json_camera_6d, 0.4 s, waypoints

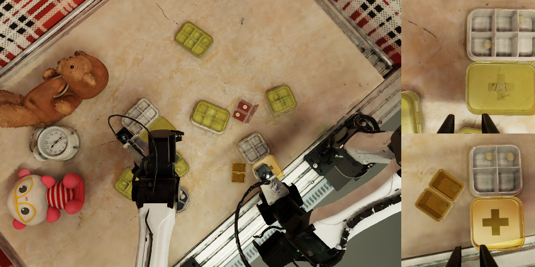R 168 139 793, -24 -34 91, 86 -51 4, 20. L -134 52 801, -33 -24 91, 70 -71 6, 25. Camera 862, 0 -9 -100
{"right": {"position": [0.168, 0.139, 0.793], "rotation": [-0.452, -0.787, -0.420, 0.859, -0.512, 0.036], "gripper": 0.020}, "left": {"position": [-0.134, 0.052, 0.801], "rotation": [-0.632, -0.663, -0.402, 0.702, -0.709, 0.064], "gripper": 0.025}}

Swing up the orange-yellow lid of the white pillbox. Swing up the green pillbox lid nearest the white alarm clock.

{"right": {"position": [0.161, 0.131, 0.844], "rotation": [-0.397, -0.689, -0.607, 0.848, -0.528, 0.044], "gripper": 0.021}, "left": {"position": [-0.150, 0.040, 0.846], "rotation": [-0.527, -0.582, -0.619, 0.705, -0.706, 0.063], "gripper": 0.024}}
